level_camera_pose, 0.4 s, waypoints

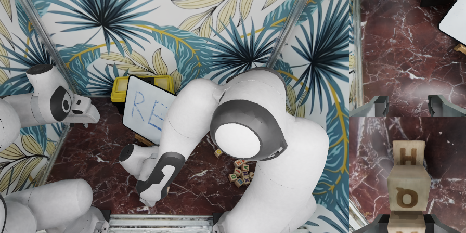R -42 821 256, 41 91 -12, 27 0 96, 29. L -389 620 439, 0 100 0, 100 0 -2, 44. Camera 882, 1 79 62, 100 -2 0
R490705314541591488527500596029 L403655360500600500600500498044

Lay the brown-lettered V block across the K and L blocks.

R488706315539591489528500596000 L403655360500600500600500498043
